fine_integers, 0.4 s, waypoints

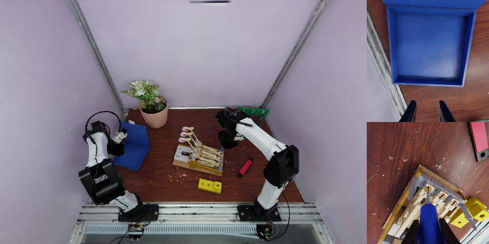R 302 -153 158, 2 -2 -100, -95 -32 -2, 23. L 276 437 142, 19 -6 -98, -30 -96 0, 24. Camera -123 67 884, 64 1 -77, 0 -100 -1
30214,-15337,15800,25493,-18339,478,2277,27631,43703,14168,30635,-4634,3075,2423

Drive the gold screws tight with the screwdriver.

29720,-14843,16486,30088,-8774,273,1174,27616,43716,14159,30626,-4633,3066,2430
